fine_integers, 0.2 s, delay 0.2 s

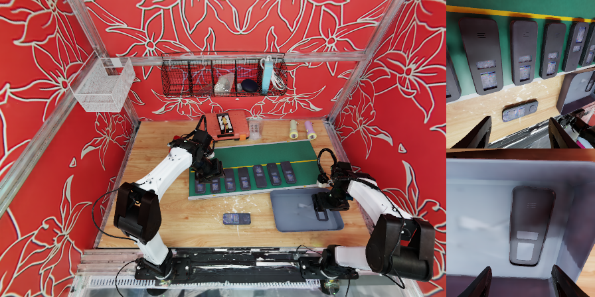R 207 -335 53, 1 3 -100, 5 -100 -3, 67. L 305 102 137, 1 -45 -89, 8 -89 45, 61. Camera -99 63 864, 61 2 -79, 0 -100 -2
20746,-33512,5304,-31136,-829,-116,6653,30524,10244,13695,26748,1154,-64,6098

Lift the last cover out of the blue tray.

20257,-34047,5301,-31336,-433,156,6762,30524,10245,13694,26748,1154,-64,6210
